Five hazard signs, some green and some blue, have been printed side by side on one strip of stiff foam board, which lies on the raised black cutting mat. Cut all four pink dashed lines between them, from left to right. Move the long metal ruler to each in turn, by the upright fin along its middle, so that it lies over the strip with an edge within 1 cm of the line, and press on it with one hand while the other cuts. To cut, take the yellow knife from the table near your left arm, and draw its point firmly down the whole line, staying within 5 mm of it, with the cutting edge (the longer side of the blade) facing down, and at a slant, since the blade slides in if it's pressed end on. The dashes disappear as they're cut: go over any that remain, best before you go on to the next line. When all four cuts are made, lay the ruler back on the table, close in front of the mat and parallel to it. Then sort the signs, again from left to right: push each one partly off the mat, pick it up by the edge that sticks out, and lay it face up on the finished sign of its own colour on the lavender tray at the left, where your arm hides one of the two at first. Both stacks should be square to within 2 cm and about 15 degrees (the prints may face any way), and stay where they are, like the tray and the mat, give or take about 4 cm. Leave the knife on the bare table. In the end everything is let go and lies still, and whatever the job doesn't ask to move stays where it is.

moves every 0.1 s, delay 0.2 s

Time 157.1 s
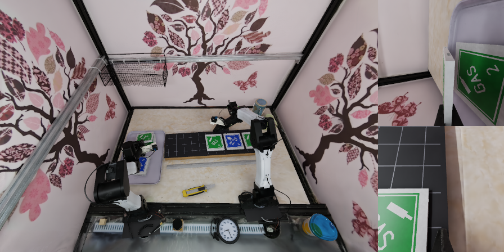C552 R537712402427568497494498600000 L419707381501541591511591460006

L501512501
R500502500 L500506502
R500504500 L500503503
R500506500 L500501502502500500514
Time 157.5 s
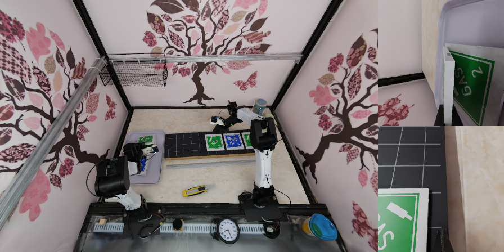C552 R537712402427568497494498600000 L420713381502542591511590458006

R500508500 L500500501501500500509
R500508500 L500502500496500499512
R500509500 L500504499491500499500
R500509499 L501509498486500498507
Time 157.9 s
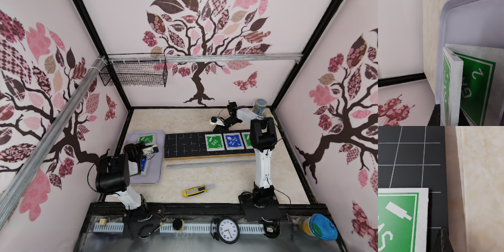C552 R537713402427568497494498600000 L420714381502541591511590459016

R500509498 L501508499484500498500
R500509495 L501508498485500498500
R499508493 L502511496486500498500
R499508490 L502508491489500499500
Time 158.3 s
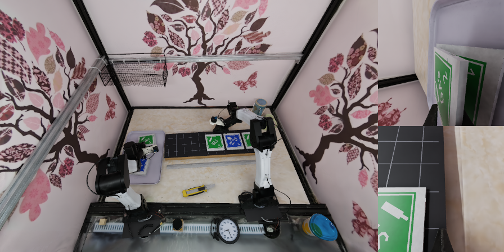C552 R537714402427568498494497600000 L420717381503552585513584448023

R498505489 L502503488493500500500
R497505483 L501498483497500501500
R497505478 L501495479
R496505472497500498500 L502498474
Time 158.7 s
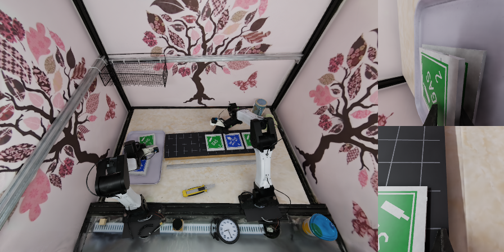C552 R537715402426567499494495600000 L421719378504559581515580441023

R495505467495499498500 L504498474
R495506463494499498500 L502491479499500501507
R494506462494499497500 L501484484499500501507
R494506461494499497500 L500474492500500501506
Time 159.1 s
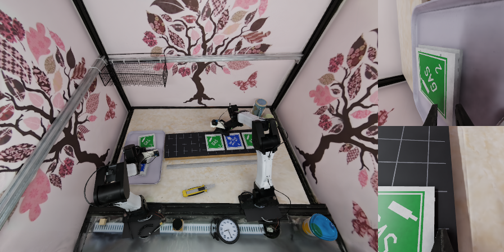C552 R537715398425566501495492600000 L423719370504559581514579441026

R494507460493499497500 L499470496500500500500
R496506462493500497500 L507459498502501501505
R497506463493500497500 L516446500504501501500
R497506465493500497500 L546459490504503501500
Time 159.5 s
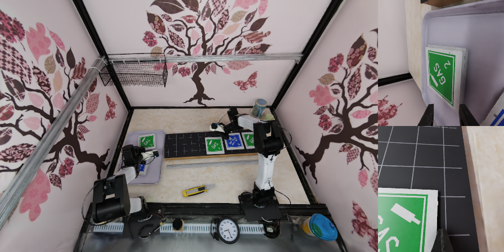C552 R535714391425566501494492599000 L423710369504556583513582444033

R498505468494500497500 L571479479502504500500
R499503472494501497500 L584503469499503500500
R499502474494501496500 L579515465497498500500
R500499479495500496500 L573513468499494501500
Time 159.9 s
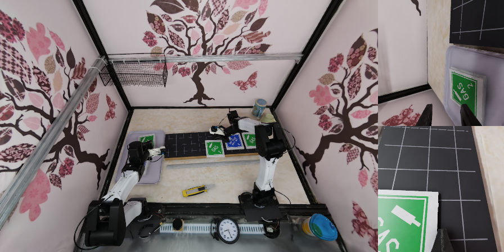C552 R534714386424566500494493600000 L448697366517548586504587450035

R500495483496500497500 L569506474503491501500
R502482490496501497500 L567502478505490501505
R503470494497501497500 L570493484509490499505
R517468506499501497500 L576482488512491496500
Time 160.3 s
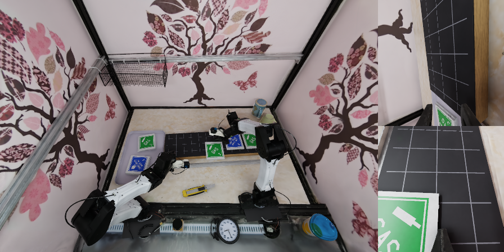C552 R534714382425566497493497600000 L479707352523555580493583445037

R531471517 L580480488512492494500
R556476528 L581483486511493494500
R575483535 L582486484510495494500
R581490535497498498500 L574493486509495496500
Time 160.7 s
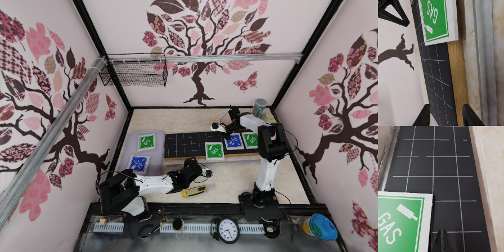C552 R540704389426567500495495600000 L509706345526549583492587451039

R579492528495496498500 L565499489507496498500
R552506514494494499500 L546508499506495500500
R528520504494494499500 L533514506505494501500
R509527488492494499500 L518517513504494501500
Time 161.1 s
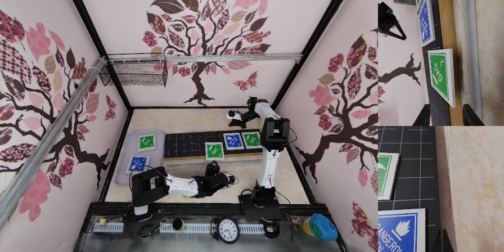C552 R567701409426568505499491600000 L535708340530544585494589456039

R500525485494495499500 L513516516503494500500
R500517486497497499500 L507508515503495498500
R500516486498498498500 L504501516504495497500
R501513489 L502495512504496497500
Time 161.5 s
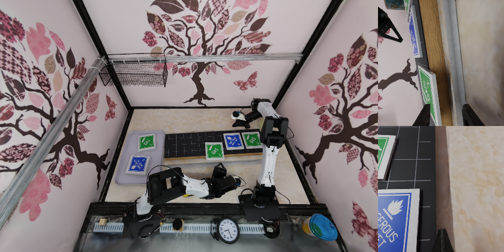C552 R569709406425567498495498600000 L540717342527545585492589456039

R501508492 L501493509503497498500
R502502495502499498500 L500493507503497499500
R502498497502499498500 L499494507503497500500
R502495497502499498500 L499494507503497500500
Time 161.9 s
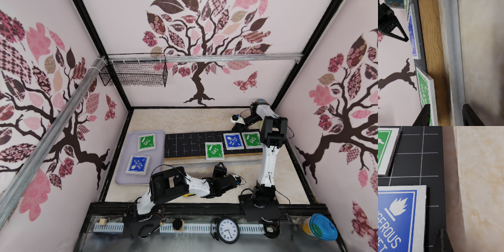C552 R569714404425566496495500600000 L541717343527544586494590456039

R501494497502499498500 L499494507503497500500
R502494497502499498500 L499495506503497500500
R502494497 L499496505502497500500
R502495497 L499497503
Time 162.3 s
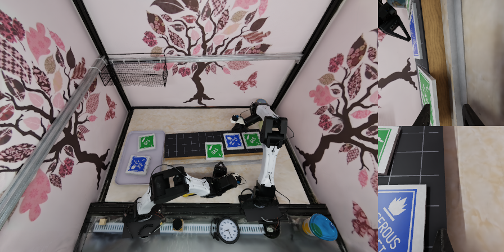C552 R569714404425566496495499600000 L541717344526542587495590457039

R501495497
R501496499
R501498499 L499502499
L499502499
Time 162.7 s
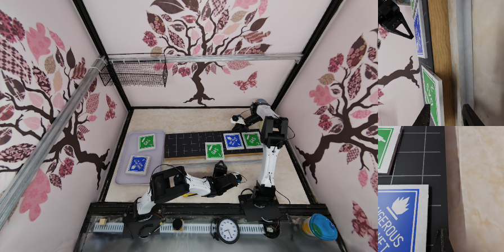C552 R569712404426567497494498600000 L541715345525541588496591459039

L499502499
hold
hold
hold
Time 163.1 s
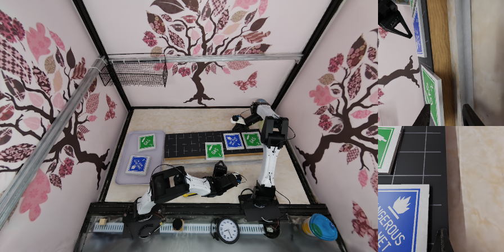C552 R569712403427568497494498600000 L541716345525541588496591459039

hold
L497500505500499500500
L494500511500498500500
L488500520500495500500
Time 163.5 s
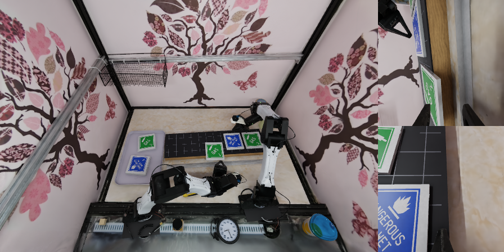C552 R569712403427568497494498600000 L541716345524541588496591459039

L484500526500493500500
L482500527500493500500
L482500526500493500500
L486500520500495500500
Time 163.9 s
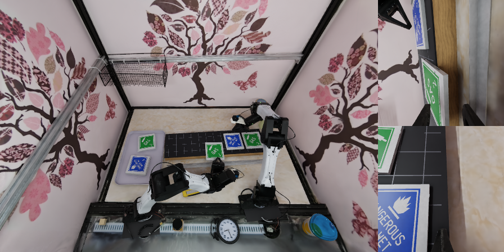C552 R569712403427568497494498600000 L536716352518541589499591458039

L489500515500496500500
L494501508
L498501503
L499495501
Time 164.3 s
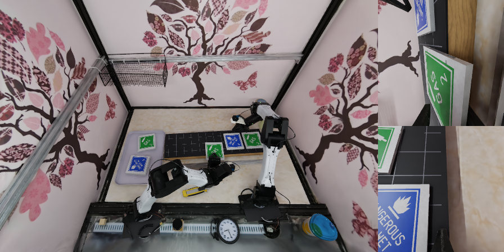C552 R569712403427568497494498600000 L531716358513541590501591458039

L500489501
L500481503500500499487
L501473506500500498487
L501465508500500497482
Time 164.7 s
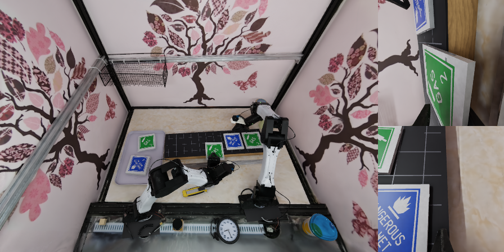C552 R569712403427568497494498600000 L531716358512542590500591458034

L502459508501500496489
L503465505501501495478
L503475501501502496483
L501486498499502498493
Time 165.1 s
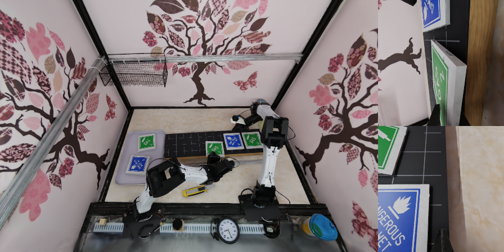C552 R569712403427568497494498600000 L531709361510540591502591459007

L500496496498503501495
L500495496499503500495
L501494496499503499495
L501486496
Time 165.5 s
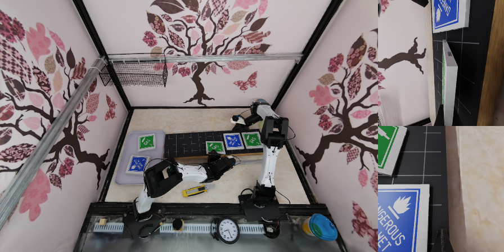C552 R569712403427568497494498600000 L531707361511540591503591459006

L501479497
L500466498
L501457499
L483453503501499499495
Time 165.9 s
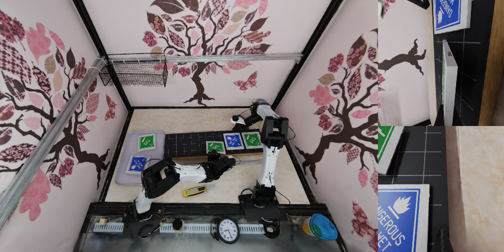C552 R569712403427568497494498600000 L530702360513542590502590457006

L463453506
L432471513501497500495
L411490518501496502495
L404503521500496503495
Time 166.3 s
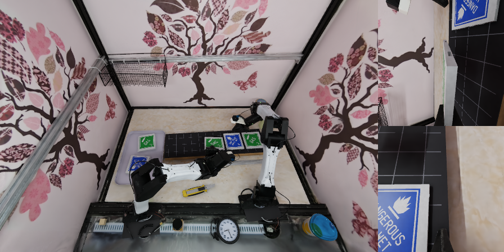C552 R569712403427568497494498600000 L516689362511542590505590458006

L409504521501497501495
L416497521503499498495
L419493522504500497495
L419493522505501497495
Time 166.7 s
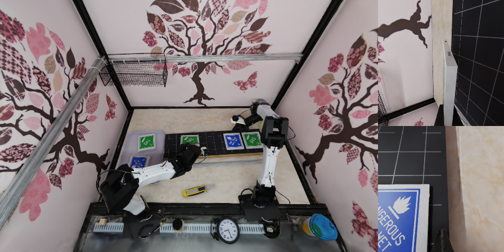C552 R569712403427568497494498600000 L484693367502545589505589455006

L420494523505503498495
L421495522504504499495
L423495523504506500495
L426495523505507500495
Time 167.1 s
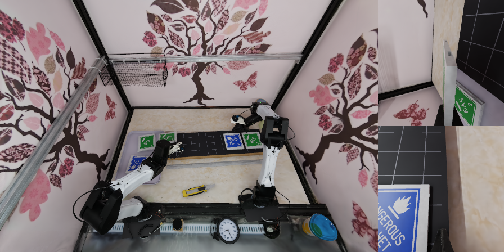C552 R569712403427568497494498600000 L446694373492545589513589456006

L428497522505508501495
L450511519504510501495
L470522517504511501495
L494522515506511502495
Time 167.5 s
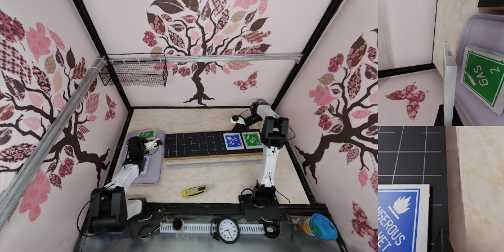C552 R569712403427568497494498600000 L419696377488546588516589456006

L504521511507509502495
L506512508507506502495
L503504508508504502495
L501496508508503502495
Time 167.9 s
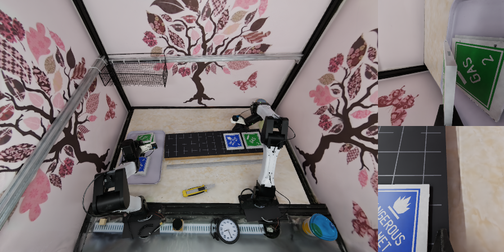C552 R569712403427568497494498600000 L418707378495547588513588454006

L501494506506502502495
L501495504504502501495
L501497503503502501495
L501498503503502501495
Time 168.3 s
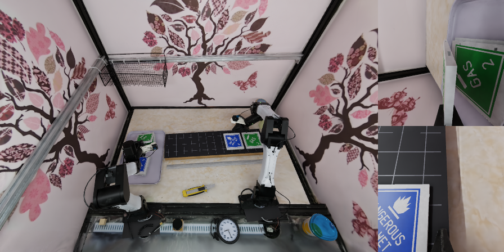C552 R569712403427568497494498600000 L419706380496544590512590457006

L500498503503501501495
L500499502
hold
hold
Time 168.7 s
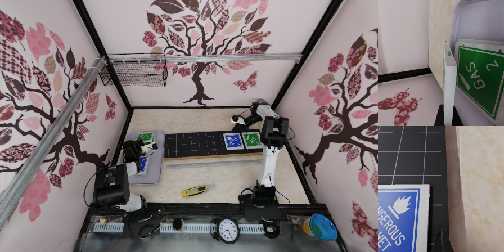C552 R569712403427568497494498600000 L419705381496541591511591459006

hold
hold
hold
hold
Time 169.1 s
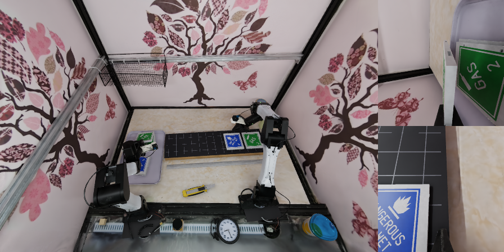C552 R569712403427568497494498600000 L419705381497541591510591460006

L500506500499497501495
L501510501499494503495
L501514501499494503495
L500513501500495502495
R500502500 L498508502502496501495
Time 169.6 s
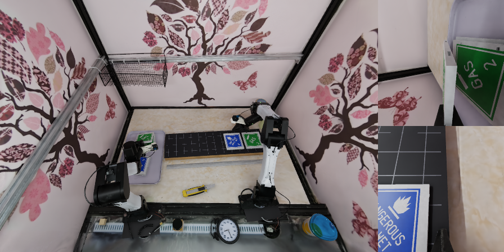C552 R569712403427568497494498600000 L419709380494543590509590458006

R499505500 L498504502503497500495
R500506501 L499501502502498500514
R500507501 L500500501501498499509
R500507502 L500502500496498499512
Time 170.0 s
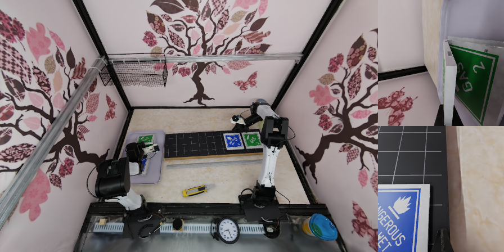C552 R569713403427568496494498600000 L419712380492542590509591459007

R500509501 L500505499492498498500
R500509502 L501510498486498497507
R500509502 L501510499483498497500
R500508500 L501508499485498497500
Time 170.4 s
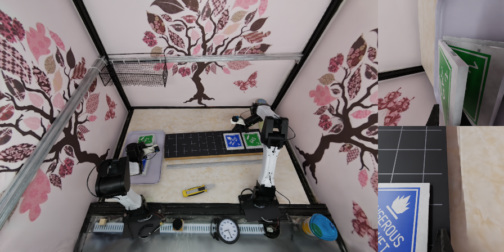C552 R569714403427568497494497600000 L419715380492549587511587452021

R500508497 L501509497486499497500
R499508494 L503508491490499498500
R499506492 L503503488493499499500
R498506486 L505499483497499499500
